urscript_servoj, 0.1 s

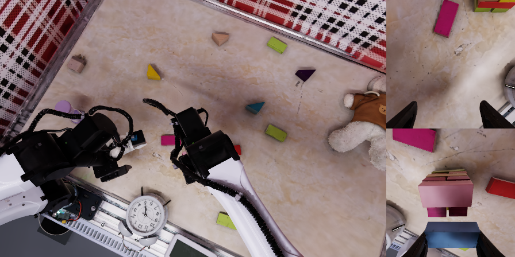R joints 52 112 91 -69 0 9, 224 -12 105, -1 0 -100, 68 -73 -1, 57. L joints -28 53 32 -48 5 16, 168 196 87, 25 -25 -93, -71 -70 0, 78. Camera 162 -9 766, 21 9 -97, 42 -91 1
servoj([0.9131, 1.9536, 1.5830, -1.2010, -0.0051, 0.1557]) # right
rq_move(101) # right
servoj([-0.4889, 0.9273, 0.5668, -0.8371, 0.0938, 0.2820]) # left
rq_move(46) # left

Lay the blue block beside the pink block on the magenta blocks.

servoj([0.9276, 1.9548, 1.5804, -1.1911, 0.0019, 0.1443]) # right
rq_move(128) # right
rq_move(43) # left
